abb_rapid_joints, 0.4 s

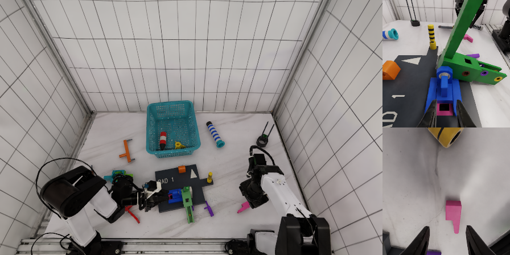R joints -1 70 40 -58 -2 63, 182 -302 60, 3 3 -100, -90 -44 -4, 46. L joints -31 102 10 68 45 18, 199 45 58, 18 -94 -28, -98 -19 1, 22. Camera -123 -60 886, 65 0 -76, 0 -100 0
T_ROB_R: MoveAbsJ [-1.4,70.2,40.3,-57.5,-1.9,62.7], vmax, fine, tool0;
T_ROB_R: g_MoveTo 46.1;
T_ROB_L: MoveAbsJ [-30.8,102.4,10.4,68.3,45.5,17.7], vmax, fine, tool0;
T_ROB_L: g_MoveTo 22.3;

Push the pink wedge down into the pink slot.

T_ROB_R: MoveAbsJ [-1.4,70.2,40.2,-58.8,-0.9,63.6], vmax, fine, tool0;
T_ROB_R: g_MoveTo 47.0;
T_ROB_L: g_MoveTo 22.1;
